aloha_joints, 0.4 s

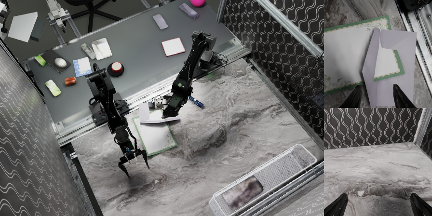R joints -4 90 16 59 -2 4, 378 -324 95, 96 -3 -27, -5 -100 -7, 92. L joints -56 111 88 -54 24 51, 177 -78 99, -22 -38 -90, -93 36 8, 47. Camera 729 -393 1390, -40 22 -89, 49 87 0
[-0.986, 1.939, 1.537, -0.942, 0.412, 0.893, 0.51, -0.063, 1.575, 0.275, 1.032, -0.041, 0.064, 1.00]

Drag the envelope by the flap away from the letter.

[-1.005, 1.993, 1.608, -1.044, 0.446, 0.931, 0.50, -0.063, 1.575, 0.275, 1.032, -0.041, 0.064, 1.00]
